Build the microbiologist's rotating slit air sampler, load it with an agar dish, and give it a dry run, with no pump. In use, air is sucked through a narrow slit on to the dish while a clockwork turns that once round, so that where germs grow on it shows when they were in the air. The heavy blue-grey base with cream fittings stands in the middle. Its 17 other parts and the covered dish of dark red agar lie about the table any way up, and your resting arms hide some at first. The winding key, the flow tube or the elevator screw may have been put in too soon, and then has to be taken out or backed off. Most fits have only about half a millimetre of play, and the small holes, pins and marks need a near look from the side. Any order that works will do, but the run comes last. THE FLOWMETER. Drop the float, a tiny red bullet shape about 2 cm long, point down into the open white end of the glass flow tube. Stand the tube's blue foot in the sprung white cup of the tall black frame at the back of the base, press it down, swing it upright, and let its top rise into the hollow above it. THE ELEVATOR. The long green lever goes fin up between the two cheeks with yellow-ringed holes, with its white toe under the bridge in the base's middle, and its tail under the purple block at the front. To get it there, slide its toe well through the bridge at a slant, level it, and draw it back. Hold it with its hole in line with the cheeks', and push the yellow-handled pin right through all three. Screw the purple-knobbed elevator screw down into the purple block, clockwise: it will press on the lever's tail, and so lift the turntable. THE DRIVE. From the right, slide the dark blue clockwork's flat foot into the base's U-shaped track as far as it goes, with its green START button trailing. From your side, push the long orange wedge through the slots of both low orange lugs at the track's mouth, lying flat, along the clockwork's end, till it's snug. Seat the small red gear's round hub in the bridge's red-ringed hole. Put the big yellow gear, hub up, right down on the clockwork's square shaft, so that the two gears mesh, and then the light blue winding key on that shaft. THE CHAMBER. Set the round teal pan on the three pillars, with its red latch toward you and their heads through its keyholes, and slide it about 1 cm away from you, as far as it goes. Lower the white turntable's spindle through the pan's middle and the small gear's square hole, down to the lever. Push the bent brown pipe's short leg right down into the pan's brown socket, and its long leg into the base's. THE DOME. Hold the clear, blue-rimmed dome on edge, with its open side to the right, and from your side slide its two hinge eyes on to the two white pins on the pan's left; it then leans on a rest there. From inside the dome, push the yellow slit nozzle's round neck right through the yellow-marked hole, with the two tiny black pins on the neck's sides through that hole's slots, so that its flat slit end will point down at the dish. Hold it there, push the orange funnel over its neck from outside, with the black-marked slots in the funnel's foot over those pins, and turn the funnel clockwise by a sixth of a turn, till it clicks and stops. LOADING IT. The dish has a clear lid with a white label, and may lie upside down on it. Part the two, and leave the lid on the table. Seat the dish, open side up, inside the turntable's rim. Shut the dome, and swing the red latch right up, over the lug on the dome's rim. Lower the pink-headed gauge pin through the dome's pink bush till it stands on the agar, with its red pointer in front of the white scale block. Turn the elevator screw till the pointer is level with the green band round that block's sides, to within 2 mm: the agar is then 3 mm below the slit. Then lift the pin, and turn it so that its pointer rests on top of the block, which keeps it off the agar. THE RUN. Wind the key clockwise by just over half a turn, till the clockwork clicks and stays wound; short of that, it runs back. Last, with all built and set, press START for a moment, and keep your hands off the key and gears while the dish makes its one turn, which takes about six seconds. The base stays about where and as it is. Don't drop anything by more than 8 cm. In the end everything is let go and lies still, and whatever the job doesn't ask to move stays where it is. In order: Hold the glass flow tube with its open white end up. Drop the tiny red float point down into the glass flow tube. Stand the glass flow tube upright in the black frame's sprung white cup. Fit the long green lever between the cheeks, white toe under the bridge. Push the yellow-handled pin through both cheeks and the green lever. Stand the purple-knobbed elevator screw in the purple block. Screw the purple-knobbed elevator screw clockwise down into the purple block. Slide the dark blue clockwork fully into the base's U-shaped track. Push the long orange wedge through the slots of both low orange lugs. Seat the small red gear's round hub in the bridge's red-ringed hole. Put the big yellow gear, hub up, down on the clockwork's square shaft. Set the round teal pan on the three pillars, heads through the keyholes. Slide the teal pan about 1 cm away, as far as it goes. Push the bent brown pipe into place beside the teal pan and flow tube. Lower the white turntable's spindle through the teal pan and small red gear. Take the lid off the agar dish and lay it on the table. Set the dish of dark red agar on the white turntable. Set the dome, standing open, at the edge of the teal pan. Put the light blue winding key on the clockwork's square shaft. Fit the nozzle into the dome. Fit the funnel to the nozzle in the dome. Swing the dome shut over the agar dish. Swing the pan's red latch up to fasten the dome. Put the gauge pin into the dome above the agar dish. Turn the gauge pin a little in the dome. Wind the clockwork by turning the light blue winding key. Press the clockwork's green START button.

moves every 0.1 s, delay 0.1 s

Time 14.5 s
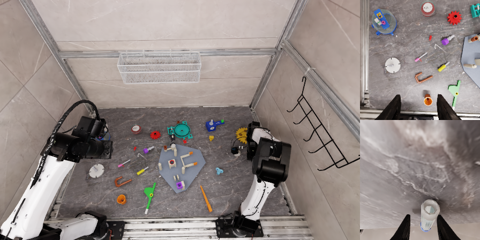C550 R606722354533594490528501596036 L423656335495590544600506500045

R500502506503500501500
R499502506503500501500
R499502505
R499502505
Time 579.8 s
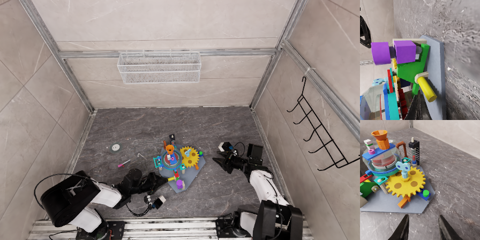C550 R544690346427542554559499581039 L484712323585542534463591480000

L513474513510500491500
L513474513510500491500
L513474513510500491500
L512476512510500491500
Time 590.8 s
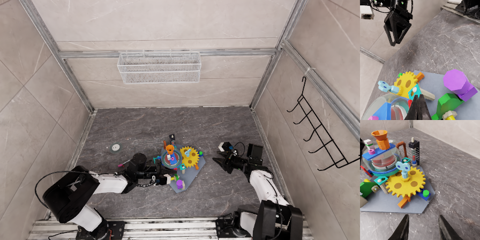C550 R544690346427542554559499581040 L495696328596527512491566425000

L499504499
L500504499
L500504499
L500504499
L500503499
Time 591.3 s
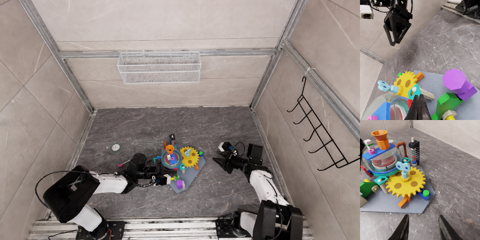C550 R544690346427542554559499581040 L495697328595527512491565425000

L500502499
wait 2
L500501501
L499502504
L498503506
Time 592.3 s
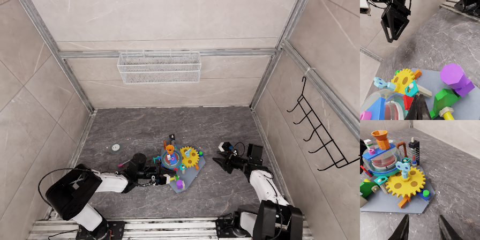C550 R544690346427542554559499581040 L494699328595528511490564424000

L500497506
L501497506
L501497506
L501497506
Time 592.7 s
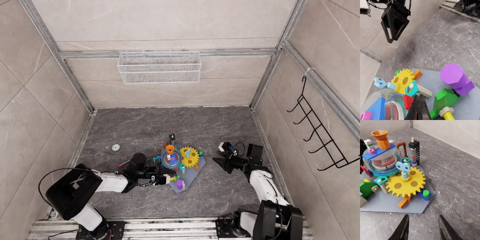C550 R544690346427542554559499581040 L494699328595528511490564424000

L500497505
L500497504
L501497503
L501497503
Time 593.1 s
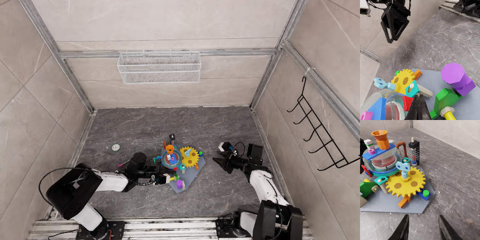C550 R544690346427542554559499581040 L494699329595528510489564424000

L500497503
L500497503
L500497503
L500497503
L500500500500500500500
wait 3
R493500496488503499484 L498498495
R486501492476505499484 L495497490
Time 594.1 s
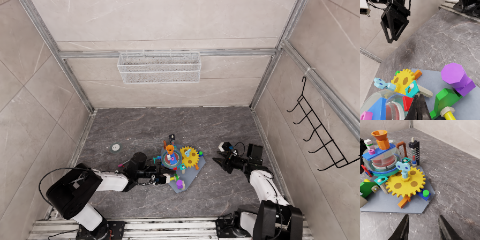C550 R544690346427542553559500581036 L494699329595528510489564424000

R473489492471505495492 L491495484
R466479493470504492500 L488494478
R459470492473503488500 L471510470487496510500
R458469491474502486500 L456528463474493520500
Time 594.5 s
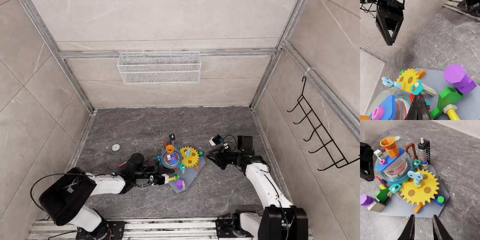C550 R532683345427555541556515581024 L492695328595527515493566426000

R457474488475503483500 L449525467471490522500
R458478486475504481500 L450520471473489520500
R458480482478504478500 L455518474474490518522
R459480482482505477500 L461514477477491516522
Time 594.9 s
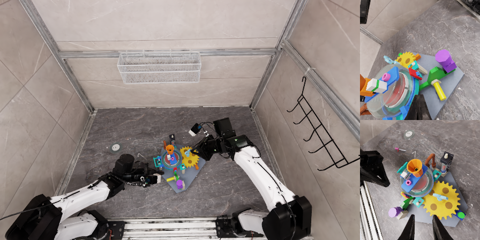C550 R512669343433570524553522582024 L478693325587542524496555416003

R458482479486504476500 L466511481479492514516
R458484478490504476500 L468509483481492513500
R457485477495502479500 L469511483481492512500
R456487478499501482500 L469511483481492512500
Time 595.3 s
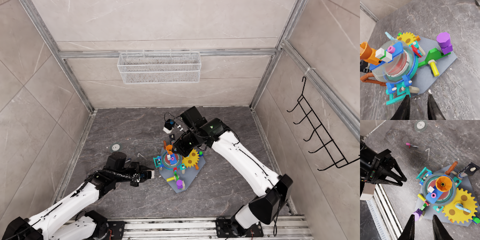C550 R492658336445583514552521583024 L467692326578556529502544410022

R463490482501500488500 L468511486481491512500
R468492488503499492500 L468510488481491512500
R486499495502501494500 L468509491481490512500
R497502501501503495500 L469511493481489512500
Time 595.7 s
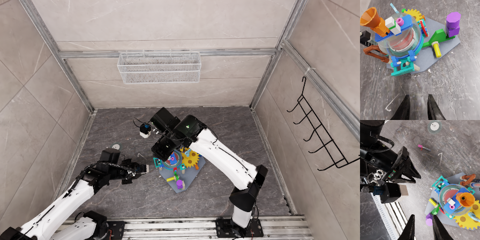C550 R475652329451586512548516586024 L457691328566568533512534407022

R505505503501504496500 L466516494479487514500
R504503504501503497500 L463520494477486515500
R503503505502502497500 L456523501475481517500
R503503505502502497500 L450524509473476519500
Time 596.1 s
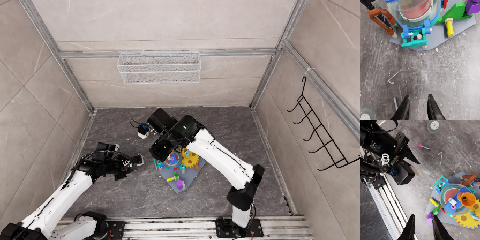C550 R475652329453587512550515586024 L445693333548581533524524406022

R502502504 L448529517471473521500
R501502503 L448532522470471521500
R500501502 L459535531475475517500
L469534537480478512500
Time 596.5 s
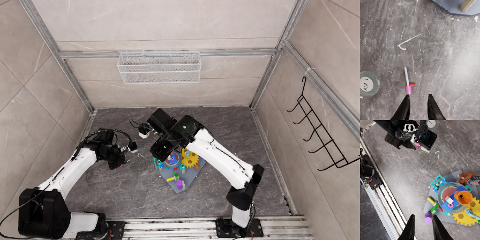C550 R476653330455588514551513585024 L428700346520595522547511412022

L485534519484487507500
L497535499486493503500
L505526484488497499500
L508517482491499498500
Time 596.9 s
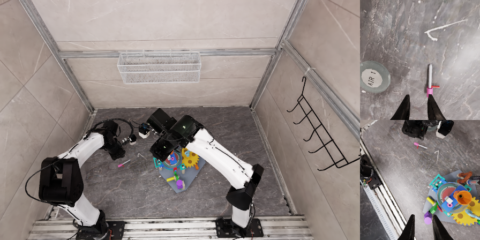C550 R476653330456588514552512585024 L420709357507599513558507419022

L509512482492499497500
L509511482492500497500
L510511482492500497500
L510511482492500497500
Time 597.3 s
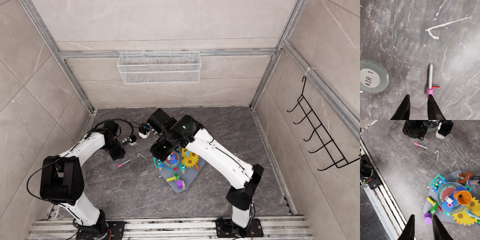C550 R476653330456588514552512585024 L420710357506599512559506419022

L509510483493500497500
L507507487494500497500
L506504491496501497500
L504501495498501498500
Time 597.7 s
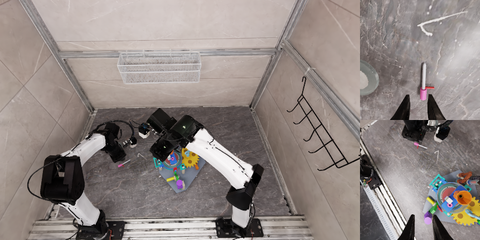C550 R476653330455588514552512585024 L421712354508599508560502420022

L503500497
L501500498
hold
hold
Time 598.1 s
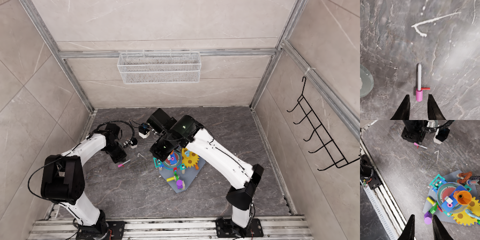C550 R476653330455588514552512585024 L422713352509599506559499419022

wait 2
L500506501
L501513501
L501512502
L502513505
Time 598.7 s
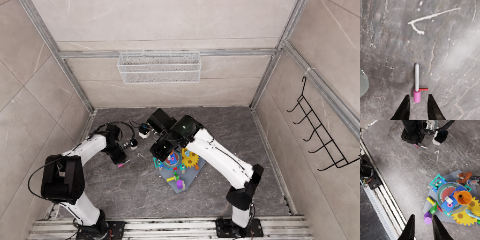C550 R476653330455588514552512585024 L422715351509599504559498419022

L502513507
L502514507502500499500
L502513507
L502510508
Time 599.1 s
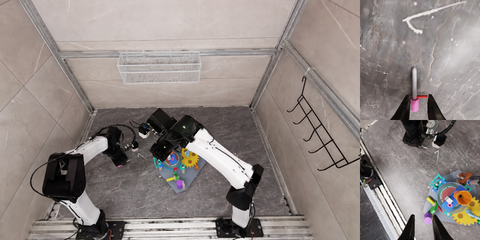C550 R476653330455588514552512585024 L422719351509599504559497419022

L502509508503500500500
L502509507
L502510506
L501508506
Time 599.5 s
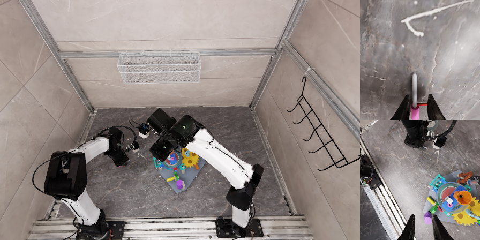C550 R476653330455588514551512585024 L423721351510599504559498419022

L501505507
L500502507
L500502506
L500501505
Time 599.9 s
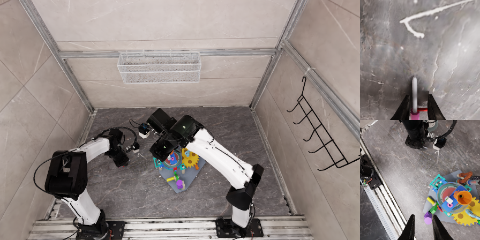C550 R476653330455588514551512585024 L423723351510599505559498419022

L500501505
L500501504
L500501503
L500501502
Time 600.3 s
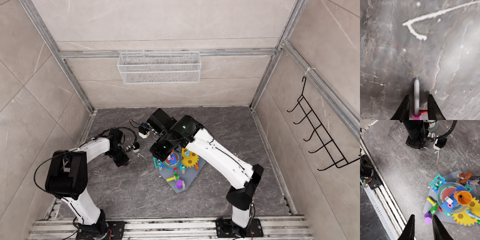C550 R476653330455588514551512585024 L423723352510599506559499419022

hold
hold
L500500500500500500478
L500499500500500500478
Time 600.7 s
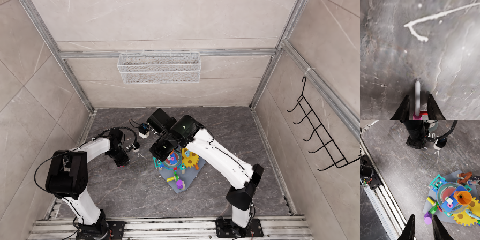C550 R476653330455588514551512585024 L423723353510599506559499419015

L500500500500500500493
hold
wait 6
R495508502 L498492491496502501496
R491517503 L496483482492503502496
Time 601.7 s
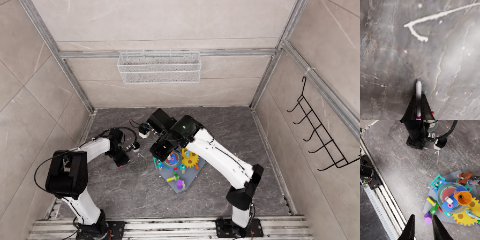C550 R476653330455588514551512585024 L423723353510599506559499419005

R492518502 L488466470492507505496
R495515500 L482450462494510507496
R497506499 L476436450497513509496
R498504499 L474429442497515509496
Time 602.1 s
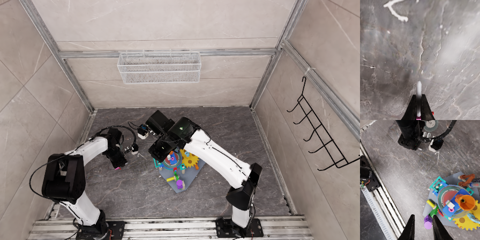C550 R474656331455588515551512585024 L421715345506600499555496416005

R500505498 L469431440498519515496
R500505497 L464435442498522521496
R501505497 L471440453500528526496
R501503498 L479444463503532530496
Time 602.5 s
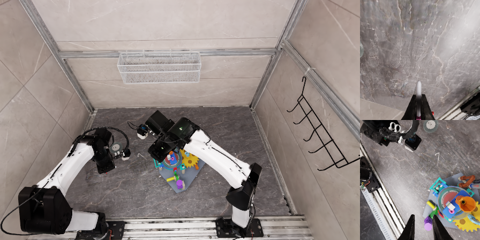C550 R474657331455588515551512585024 L413695331493600503540506408005

R501502499 L489453471504536531496
L492459476504535532496
L494463482506534533496
L497465488508534533496
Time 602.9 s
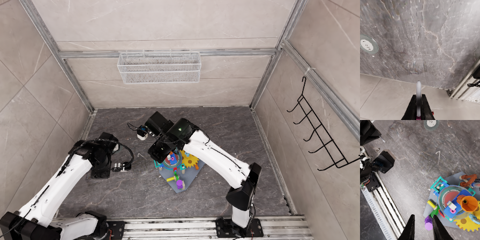C550 R474658331455588514551513585024 L414682323470594517500517402005

L500467492511533532496
L502470495512532532496
L507474498514532532496
L511477500515532533496
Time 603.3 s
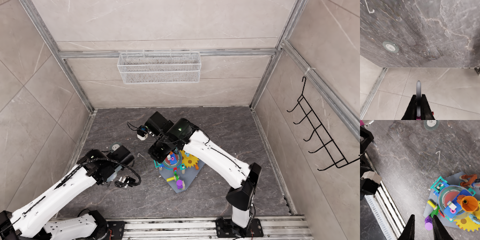C550 R474658331455588514551513585024 L421674320457581541456521413005

L519478505518533531496
L526479509521533530496
L540482513523533529496
L553484516525534528496
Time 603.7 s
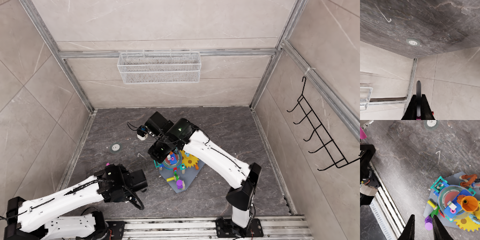C550 R474658331455588514551513585024 L431671320459561568421514440005

L565491519523530524496
L571497520520525520496
L566501522515516515496
L561501523511510510496
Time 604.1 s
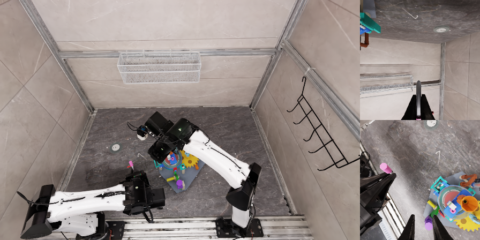C550 R474658331455588514551513585024 L451674324471540587405499469005

L549495521508505505496
L540492518507503503496
L522489512506502502496
L509489508505501502496
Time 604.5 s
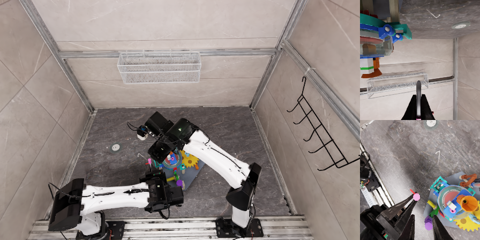C550 R474658331455588514551512585024 L468678328474535590403495475005

L500487506505500502496
L499487505505500502496
L499487505505500502496
L499488505505500503496
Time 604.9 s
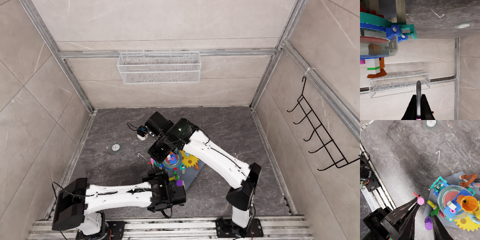C550 R474658331455588514551512585024 L469678329475535590403495475005

L498489505504500503496
L497493503502500503496
L497496502
L498498500
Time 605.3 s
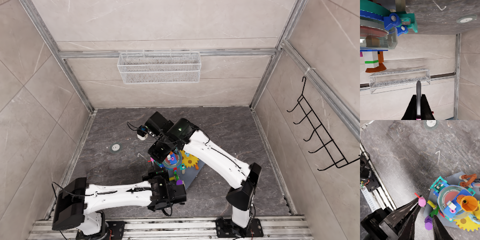C550 R474658331455588514551512585024 L469675330475531592403495475005

hold
hold
hold
hold
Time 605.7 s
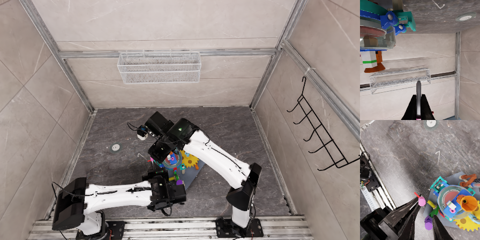C550 R474658331455588514551512585024 L469675330474530592403493475005

R497505501
R494511502
R494510502
R493510502
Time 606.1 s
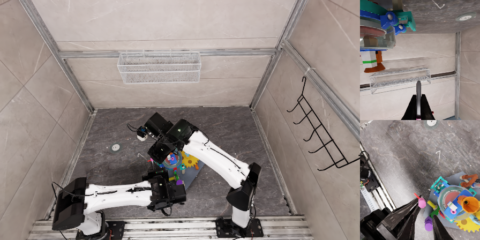C550 R473660331456589514551512585024 L469675330474530592403493475005

R492509503
R492511503
R493510503
R493508503
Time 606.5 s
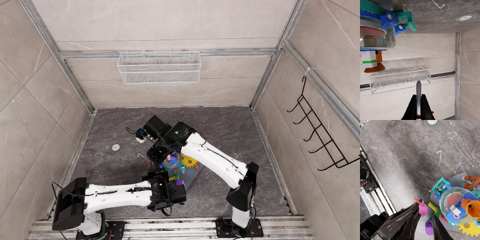C550 R472663331456589514551512585024 L469675330474530592403493475005

R494508504
R494509503
R494510503
R495508503
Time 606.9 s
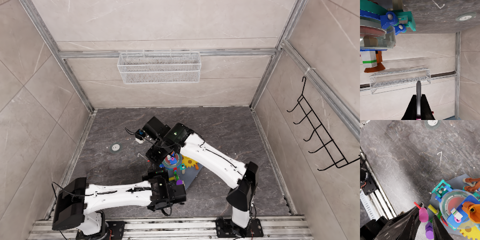C550 R470664331455588514551512585024 L469675330474530592403493475005

R496505503
R497505502
R497505502
R497505502
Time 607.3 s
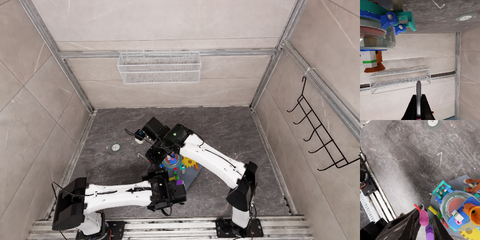C550 R470665331455588515551512585024 L469675330474530592403493475005

R498505501
R498505501
R498505501
R498505501
R499504501
R499502501
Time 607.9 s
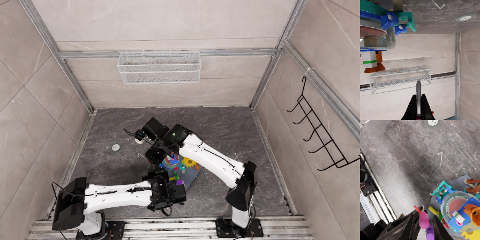C550 R469666331455588514551513585024 L469675330474531592403493475005

hold
R500499500500500501481
R500499500500500501481
R500499500500500501493
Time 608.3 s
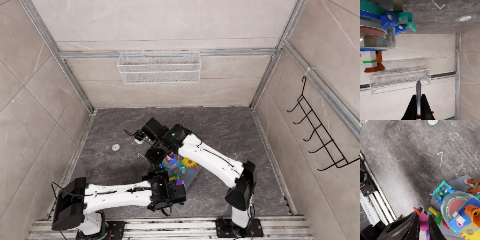C550 R469666332455588514551513585012 L469675330474531592403494475005

R500499500500500501495
R500499501500500501495
R500500501500500501495
R500499501
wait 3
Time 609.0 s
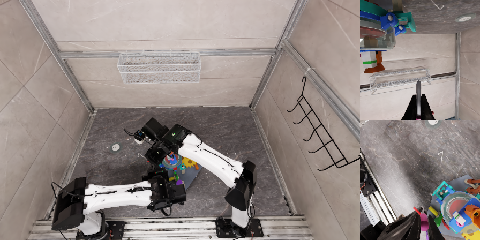C550 R469666332455588514551513585011 L469675330474531591403493475005

L500499501501500500522
L500499501501500499522
L500499501501500499517
R502498498
R503498498
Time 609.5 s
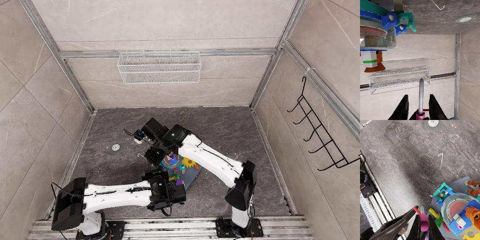C550 R468667332454588514551513585011 L469675330475531591403495475025

R503499498
R503499498
R503499498
R503499498
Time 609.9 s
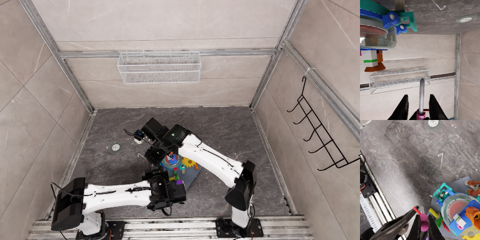C550 R468667332454588514551513585011 L469675330475531592403495475026

R503499498
R502499498
R502499498
hold
hold
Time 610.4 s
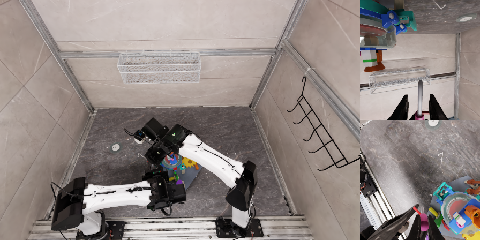C550 R469666332454588514551513585011 L469675330475531592403495475026

hold
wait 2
L502499495
L504498491
L505497487
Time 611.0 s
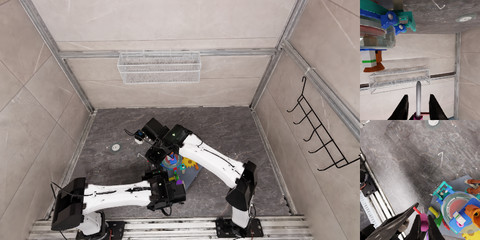C550 R469666331454588514551513585011 L468675330474531592403495474026

L507496486
L506497481
L503496478498499501500
L496494474495496495500
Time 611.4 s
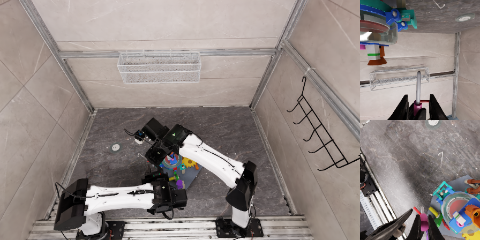C550 R469666331454588514551513585011 L470672326475530592403497475026

L489493471491493488500
R510495502503495500490 L486496478489491483500
R520490504506489500490 L485497485488491478500
R528490508508488500490 L486499492488491476514
